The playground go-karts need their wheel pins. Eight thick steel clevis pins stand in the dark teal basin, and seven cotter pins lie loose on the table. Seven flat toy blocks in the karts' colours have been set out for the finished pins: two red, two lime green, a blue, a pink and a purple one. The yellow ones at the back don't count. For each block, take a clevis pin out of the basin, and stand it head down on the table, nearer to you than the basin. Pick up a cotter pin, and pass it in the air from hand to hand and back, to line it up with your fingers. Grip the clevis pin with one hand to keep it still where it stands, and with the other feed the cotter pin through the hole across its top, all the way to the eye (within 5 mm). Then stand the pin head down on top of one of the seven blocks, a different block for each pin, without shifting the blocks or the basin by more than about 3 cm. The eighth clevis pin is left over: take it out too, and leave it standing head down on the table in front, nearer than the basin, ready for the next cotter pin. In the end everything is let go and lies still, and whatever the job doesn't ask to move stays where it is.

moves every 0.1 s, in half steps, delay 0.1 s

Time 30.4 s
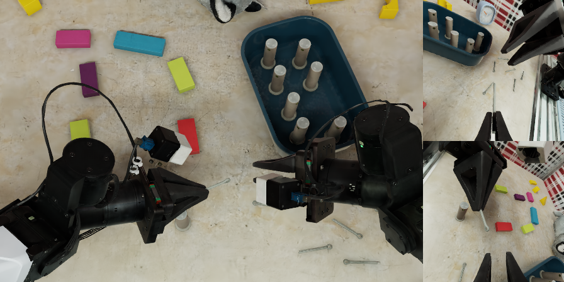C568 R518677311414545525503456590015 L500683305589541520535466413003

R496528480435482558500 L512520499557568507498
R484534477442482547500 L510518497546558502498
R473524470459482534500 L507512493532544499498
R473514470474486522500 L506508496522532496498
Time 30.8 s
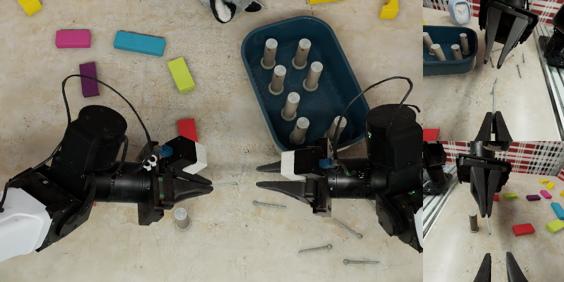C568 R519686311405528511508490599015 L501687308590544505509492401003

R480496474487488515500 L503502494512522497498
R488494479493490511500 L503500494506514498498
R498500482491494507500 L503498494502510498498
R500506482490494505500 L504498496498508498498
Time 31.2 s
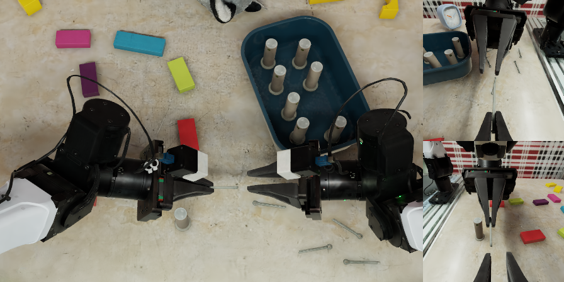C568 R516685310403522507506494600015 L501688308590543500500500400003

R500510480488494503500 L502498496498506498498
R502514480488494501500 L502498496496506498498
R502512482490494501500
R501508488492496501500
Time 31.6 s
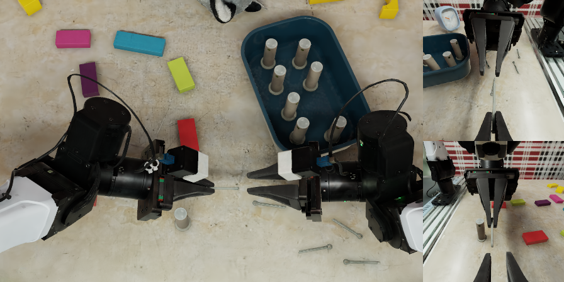C568 R516685309402521505504496600015 L502688308590543498498500400003

R501506492
R502504496
hold
hold
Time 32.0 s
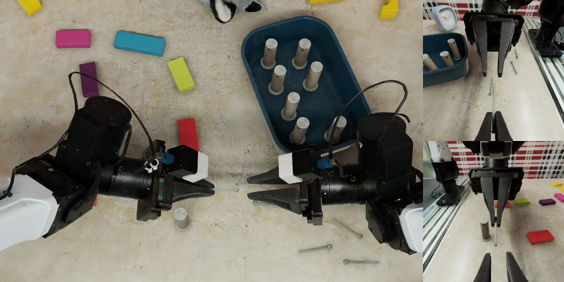C568 R516686307402520503503499600015 L502688307590543496496499400003

hold
R494498504500504500500
R491496507502506500500
R478498504
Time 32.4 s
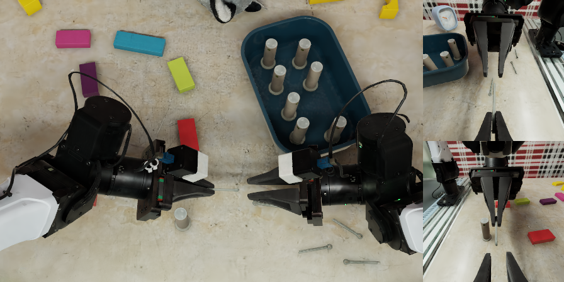C568 R516686307402520502503500600015 L502688307590543496496499400003

R470500503504502500500
R472500504
R479498510506504499500
R485494513508506499500
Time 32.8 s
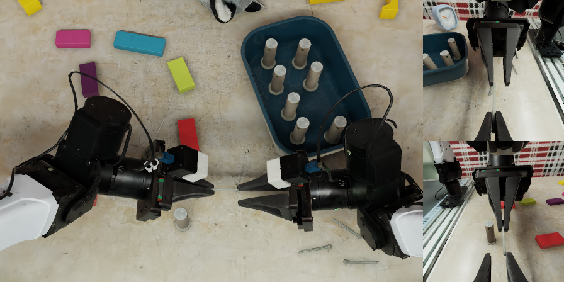C568 R512687305402521500501503600015 L501688307590543496497498400003

R489492513508504501500
R491492511506504501500 L504498502
R493492511506502501500 L502498502
R495492510506502501500 L502498502
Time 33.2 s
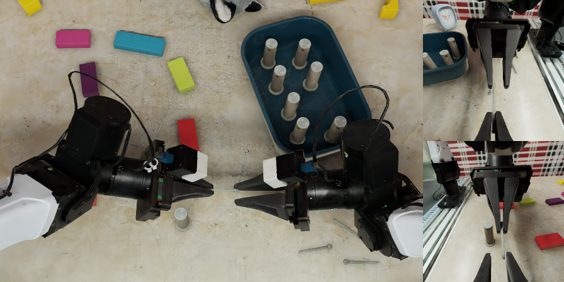C568 R511687306402521501502502600015 L501688307590543496497498400003

R495492510508502501500 L502498504
R495494510506502501500 L502498504
R497494510506502499500
R497494508
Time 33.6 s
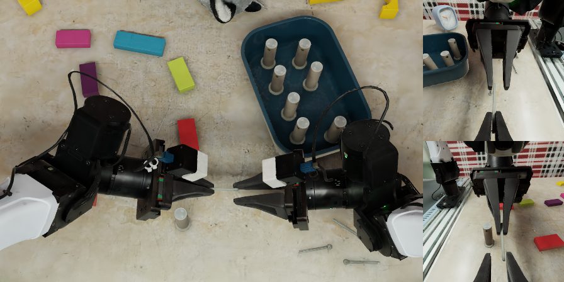C568 R511687306402521502502501600015 L502688308590542496497499400003

R499496506
hold
hold
R502500500500500500485
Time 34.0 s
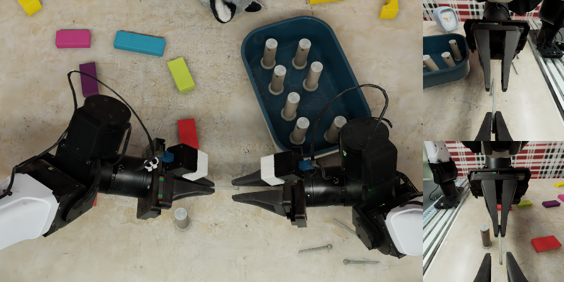C568 R510686307402521503503500600015 L502687308591542497497499400003

R502500500500500500485
R502498498500500500495
R502498496
hold
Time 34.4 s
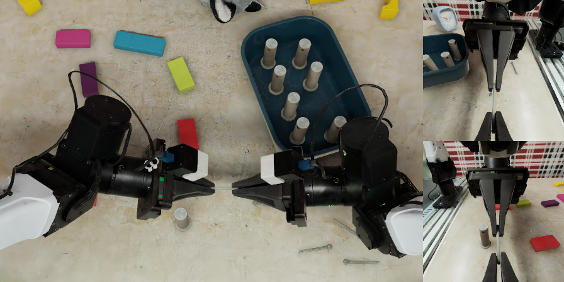C568 R510687307402521504504499600003 L502688308591542496496499400003

hold
hold
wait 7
L498502500500498500540
L498502500500498500540
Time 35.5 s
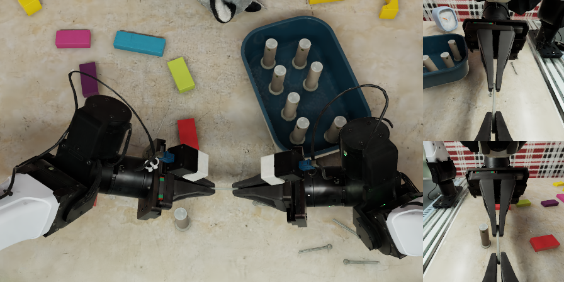C568 R510686307402521504504499600003 L502688308591542497497499400009

L500500498500500500528
L499498494
R498502504 L499498494
R498502504 L499498494
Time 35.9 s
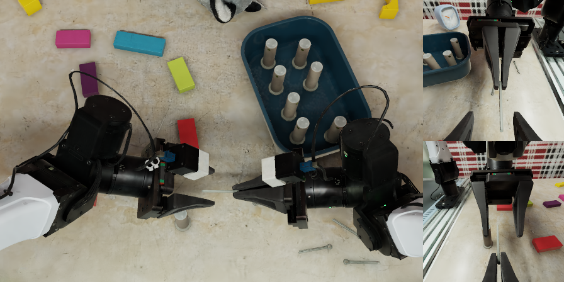C568 R510686306402521502502500600003 L502688308590543498498500400043

R498502504 L499498494
R500502504 L495500488502504496500
R500502504 L490500481502504496500
R496504504506502501498 L478506472505504494500
R494504502510504505498 L469504466511502491500
R493524493508502503498 L468524473513502491500
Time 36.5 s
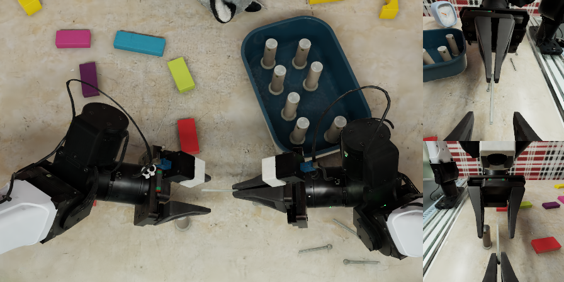C568 R510686307402520503502498600003 L499690305590543497498499400043

R493540483 L474544480511504493500
R492548481500502500498 L481560492506504496500
R492550479496502498498 L485570493500502498500
R491532489 L490550495500502498500
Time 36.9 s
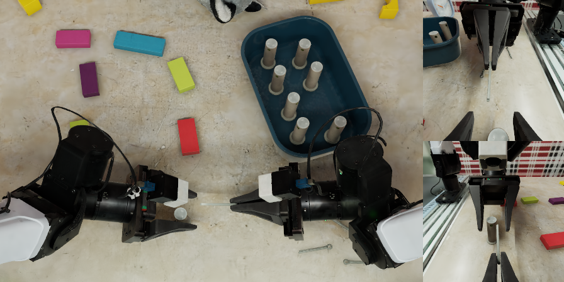C568 R510693302402520502501499600003 L495699302590543498498499400043

R488516497 L494530497
R486502503 L500506502506504496500
R486500503 L500500500506504496500
R492502503
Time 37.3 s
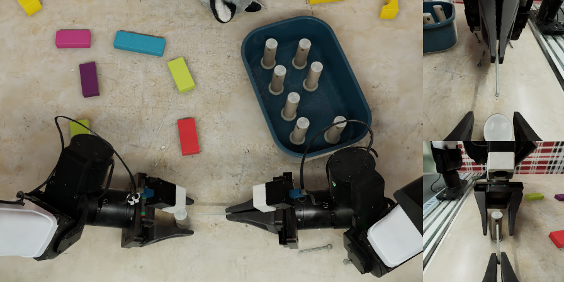C568 R508696301402520501501499600003 L494705301590543498498498400043

R496504504
R498506504 L498500496
R500508502 L498500496
R500508502496502496498 L498502496
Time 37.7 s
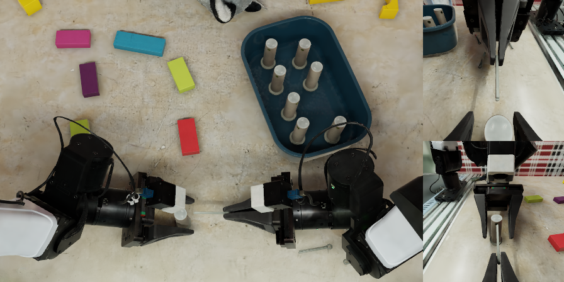C568 R507696301402519502502497600003 L494704301591542498498500400043

R500508502 L500502496
R500506500 L500502496
R500504500
hold
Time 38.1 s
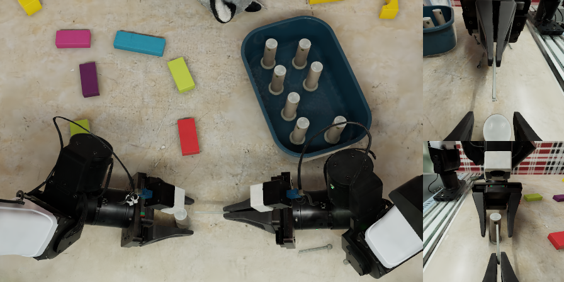C568 R507697301402520503502498600003 L494705301591542497497500400043

hold
hold
R498496502
R498496502
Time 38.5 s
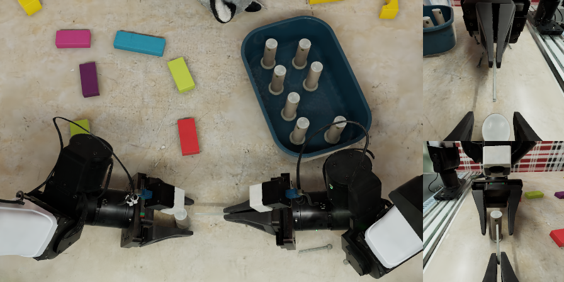C568 R507697301402521502503500600003 L494705301591542497497499400043

R498494502
R498494502
R498494502
R498498500 L500500500500500500460
R498502498 L500500500500500500460
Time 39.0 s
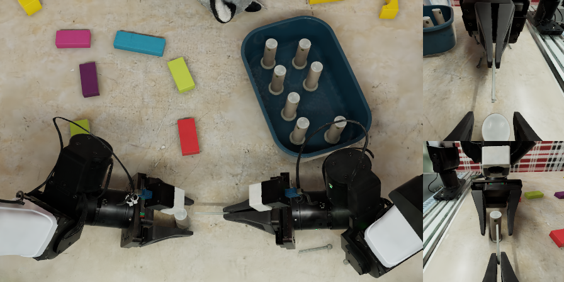C568 R507697301402521502502500600003 L494705301591542497497499400033

R498502496 L500500500500500500478
R498502498 L500500500500500500481
L500500500500500500481
L500500500500500500481
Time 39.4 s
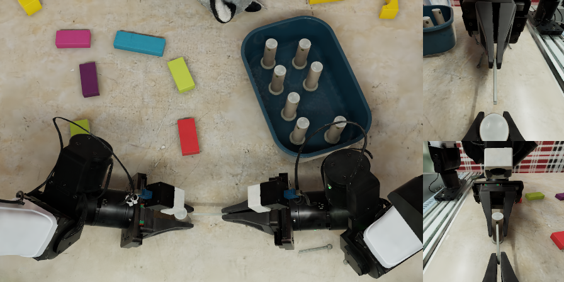C568 R507697301402521502502499600003 L494705301591542497497499400020

R500504500
R500504500
R500504498
R500504498
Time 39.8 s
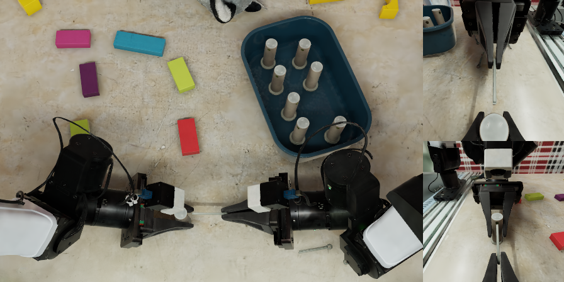C568 R506697301402521502502499600003 L494705301591542497497499400020

hold
hold
hold
R502502498
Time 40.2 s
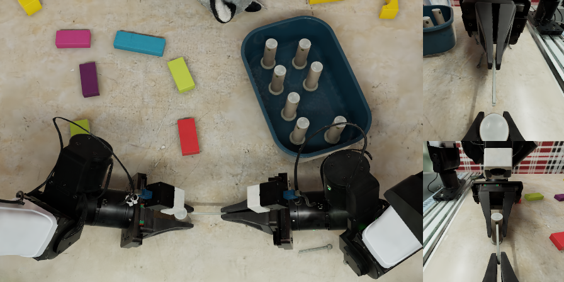C568 R506697301402521503502499600003 L494705301591542497497499400020

R502502498
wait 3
R500502502
R498502502
R498504502
R496502502
R496500502
R494496502
R494496504
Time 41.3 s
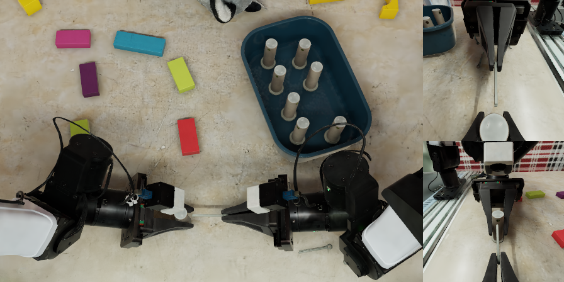C568 R506698300402521502502500600003 L494705301591542497497499400020

R494496504
R497496506
R497496506
R496496504
R496496504
R498498502
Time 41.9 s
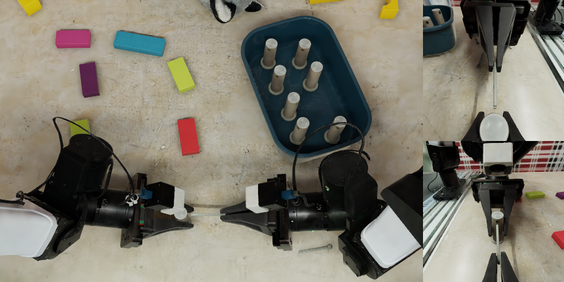C568 R506698301402521502502500600003 L494705301591542497497499400020

hold
hold
hold
R498500500
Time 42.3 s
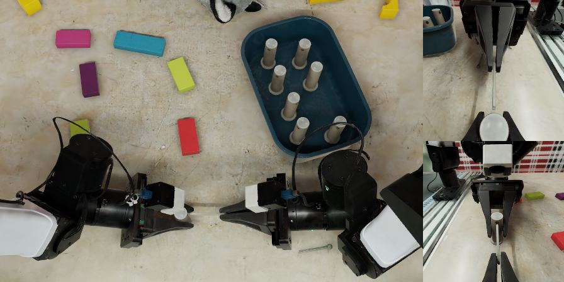C568 R506698301402521502502499600003 L494705301591542497497499400020

R496498500
R496500500
R496500500
hold
R498500500
R498500500
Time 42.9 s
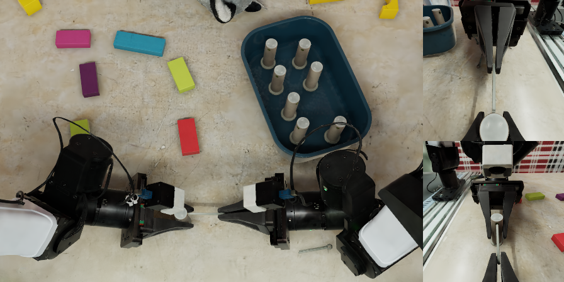C568 R505698301402521502502499600003 L494705301591542497497499400020

R496500500
hold
hold
hold
hold
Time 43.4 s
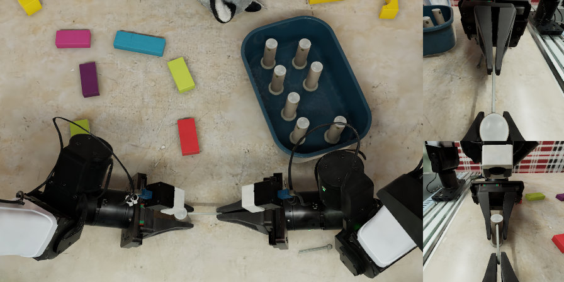C568 R505698301402521502502499600003 L494705301591542497497499400020

hold
hold
R498500500
hold
R496500498
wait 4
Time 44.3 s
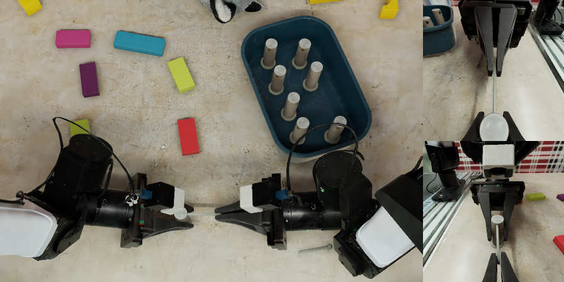C568 R504698301402521502502499600003 L494705301591542497497499400020

hold
R498500502
R496500504500502500498
R488500505
R482500503
R476498504
R474498504
R474500504
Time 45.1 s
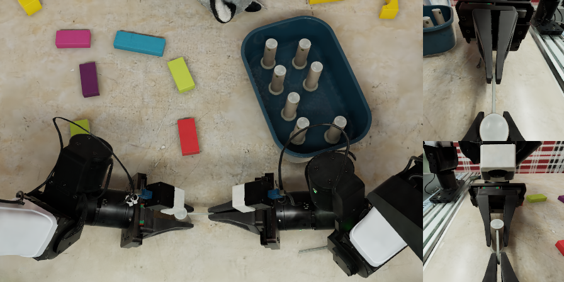C568 R501698301402521502502499600003 L494705301591542497497499400020

R472500504
R474500502
R474500502
R480500504
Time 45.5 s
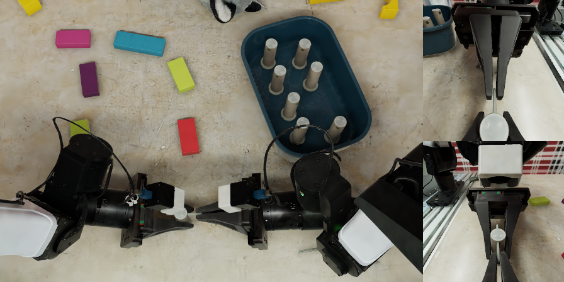C568 R496698301402521502502499600003 L494705301591542497497499400020

R482500503
R488500503
R490500503498500500498
R496500502
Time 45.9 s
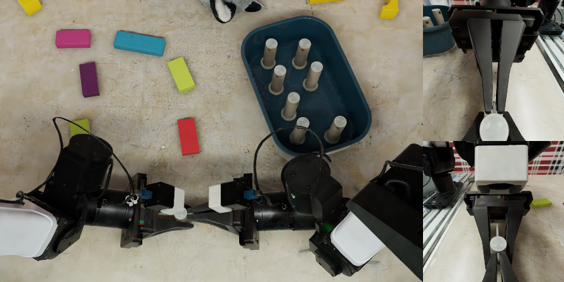C568 R494698301402521503502499600003 L494705301591542497497499400020

hold
hold
hold
R498500500500500500531
R498500500500500500531
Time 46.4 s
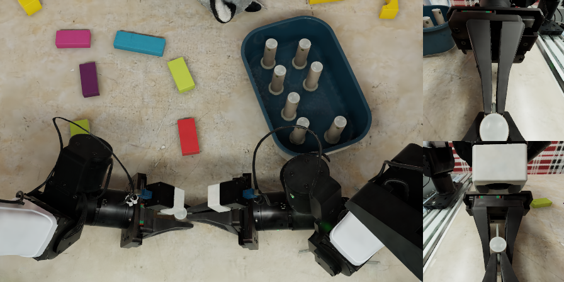C568 R493698301402521503503500600007 L494705301591542497497499400020

R498500500500500500522
R502504498
R502504496
R502504498
R517510487496496496500
R530518479491490493500
R565524485477500484500
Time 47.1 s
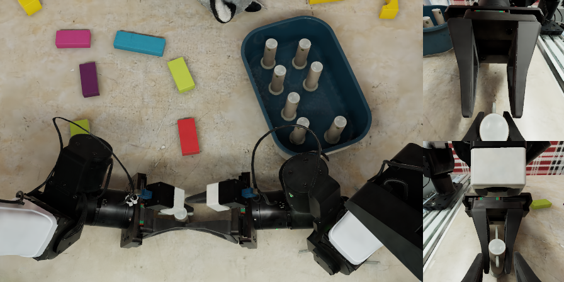C568 R493698301402521502502500600032 L494705301591542497497499400020

R590524494466508475500
R589474511463522471500 L496500494494500504490
R572434516461530471500 L493500487489500507490
R562420519459538467500 L493478489491500507490
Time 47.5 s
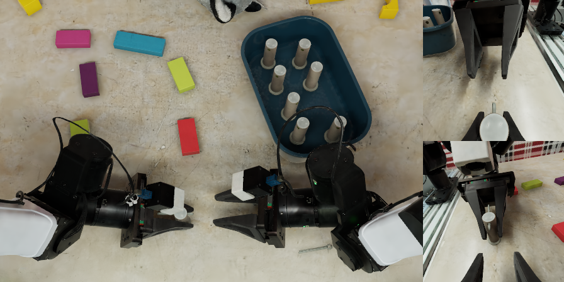C568 R505696303405530507511512599032 L493705301591542496497499400020

R563438529450548460500 L493454493494502504490
R577482538438558451500 L496436520502500500490
R592512538431564446500 L500424546508500495490
R601534532429566444500 L494440575508496495490
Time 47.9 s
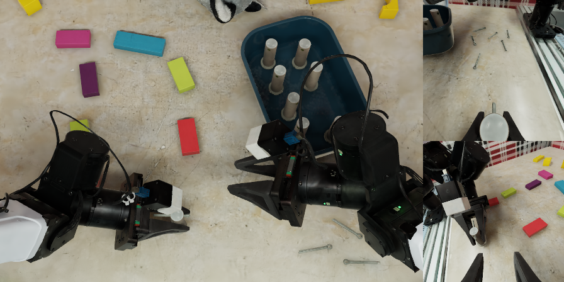C568 R511679311412542523534521592032 L492700300590544496497496400020

R603536528433566443500 L487456583504496496490
R602530526439566443500 L483472588502496496490
R601524526441564443500 L483486588498496498490
R602524526445564442500 L485490586500496496490
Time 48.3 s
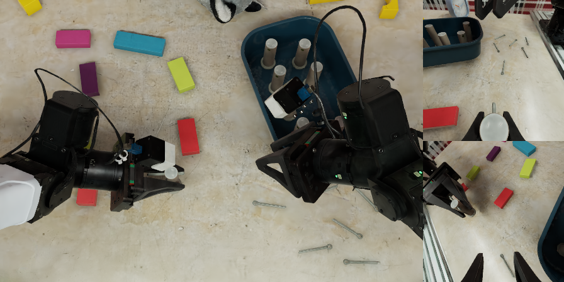C568 R523680318435569531566532568032 L490694315590544502503499400020

R606522523447562442500 L487486583500496496490
R608518523451558442500 L487484583501496494490
R609510527455556442500 L487482583501496494490
R605508537461550447500 L487482583501496494490
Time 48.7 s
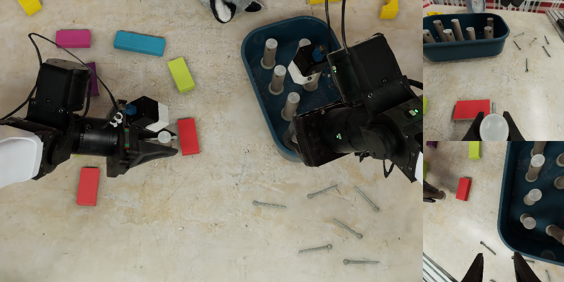C568 R535681327465589527589524538032 L487695330589545507509498400020

R604504545466546451500 L485484586499496494490
R594518542472538458500 L485484588499496494490
R581528535477530466500 L483484590499496494490
R561538505482518475500 L485484588499498494490
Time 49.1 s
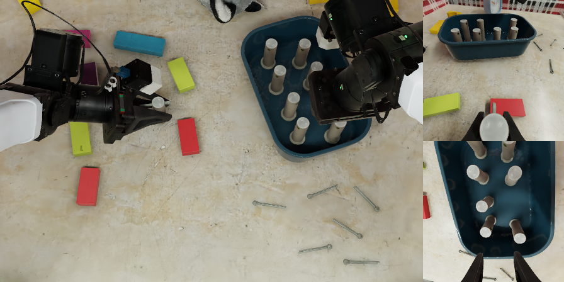C568 R547683338489598519599508515032 L484696344589545511514498401020

R543538488485510483500 L485482586501498494490
R527520482491506491500 L488482573
R521512482494504495500 L489482563501500494490
R517508487494504495500 L492482547
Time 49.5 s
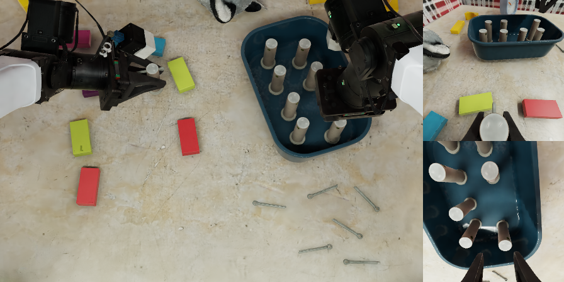C568 R551688338497599514599502510032 L482696358588545515517499401020

R515504491496502496500 L495482535501502494490
R515502491496502496500 L500484518501504494490
R515502491496502496500 L501482508501504494490
R513502491496502496500 L502482504499504494490
